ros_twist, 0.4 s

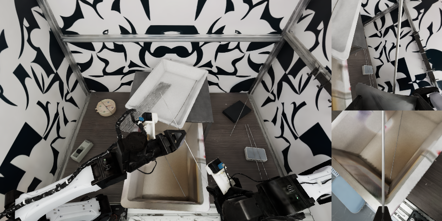R 40 -110 285, 42 47 -78, 59 -79 -16, 2. L 190 -1 377, 58 -79 -20, -26 -41 87, 61. Camera -106 48 903, 61 -1 -79, 0 -100 1

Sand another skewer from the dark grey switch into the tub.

right_twist: {linear: {x: 0.003, y: -0.001, z: 0.001}, angular: {x: 0.01, y: -0.01, z: -0.01}}
right_gripper: {position: 0.000}
left_twist: {linear: {x: 0.081, y: 0.050, z: 0.053}, angular: {x: 0.00, y: 0.00, z: 0.00}}
left_gripper: {position: 0.057}
